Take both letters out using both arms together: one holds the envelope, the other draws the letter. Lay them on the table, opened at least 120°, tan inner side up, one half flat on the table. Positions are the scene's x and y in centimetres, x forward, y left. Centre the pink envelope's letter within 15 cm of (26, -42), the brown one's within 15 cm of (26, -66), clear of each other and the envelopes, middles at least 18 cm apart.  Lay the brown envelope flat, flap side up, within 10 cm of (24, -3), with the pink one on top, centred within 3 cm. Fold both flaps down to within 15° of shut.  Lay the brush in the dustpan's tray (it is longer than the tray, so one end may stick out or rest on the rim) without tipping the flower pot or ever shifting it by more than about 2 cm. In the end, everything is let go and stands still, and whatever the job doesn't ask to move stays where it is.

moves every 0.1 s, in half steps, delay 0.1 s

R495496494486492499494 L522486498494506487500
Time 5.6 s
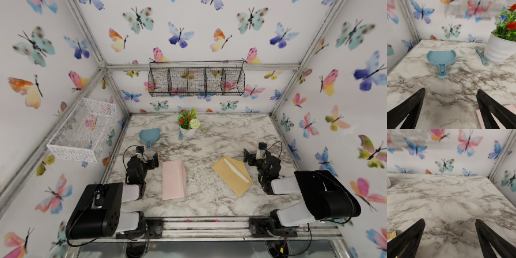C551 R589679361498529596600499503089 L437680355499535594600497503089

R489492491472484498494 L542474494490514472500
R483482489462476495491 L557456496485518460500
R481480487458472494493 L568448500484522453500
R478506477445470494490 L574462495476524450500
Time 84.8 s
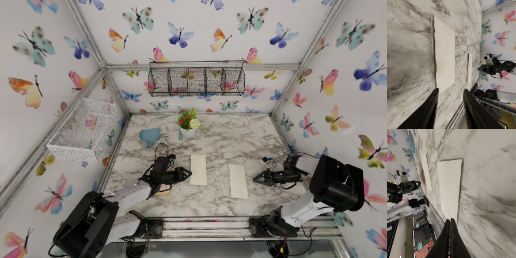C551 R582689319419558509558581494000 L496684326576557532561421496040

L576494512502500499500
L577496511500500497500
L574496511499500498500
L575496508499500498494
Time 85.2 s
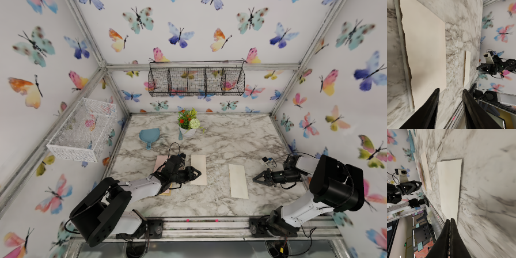C551 R582689319419558509558581494000 L511685326577558526561421495038

L577498508499500498494
L573498506499502498500
L576502504499502498500
L574500504499502498500
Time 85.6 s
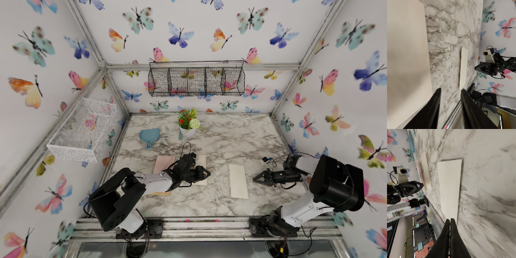C551 R582689319419558509558581494000 L523685326578558521560421495033

L572502502497502500500
L548500501
L538502502500498500494
L531506500500498503494
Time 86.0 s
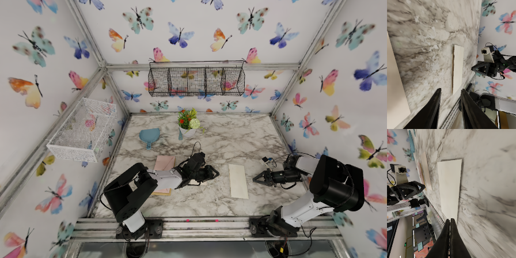C551 R582689319419558509558581494000 L532685325580558517559420495031

L534510500500500503500
L531508500
L523510499498500504500
L519510497
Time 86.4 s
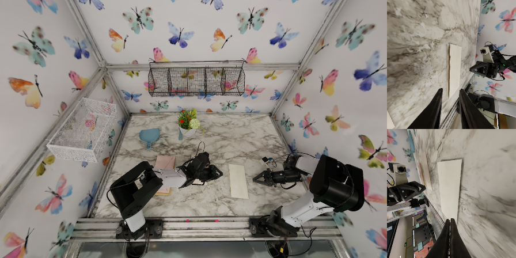C551 R582689319419558509558581494000 L538685325581557516559419494027

L519510497
L517512496498500504500
L517514496
L510514497
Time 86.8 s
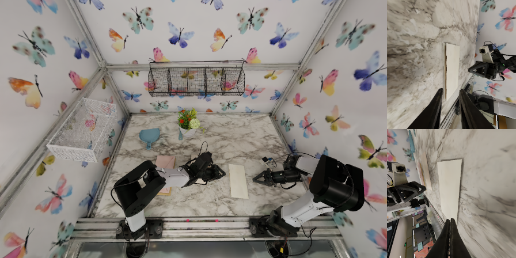C551 R582689319419558509558581494000 L541685325581557515558419494027

L505512496
L502512496
L502510499
L502510499
L502510499
L499510498
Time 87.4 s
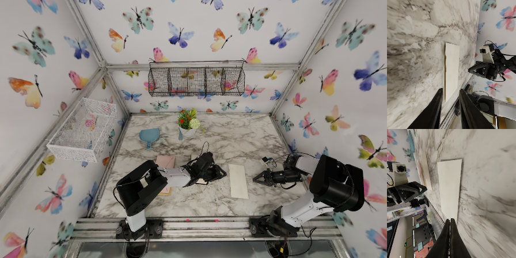C551 R582689319419558509558581494000 L542685325581557514559419494027

L497508500
L498504501
hold
hold
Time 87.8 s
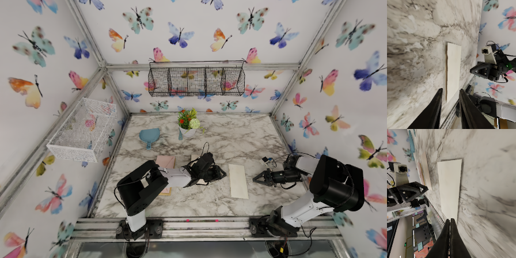C551 R582689319419558509558581494000 L542686325580559515560420495027

hold
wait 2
R496516501 L509516498
R494534502 L517532499
R490548503 L523546499
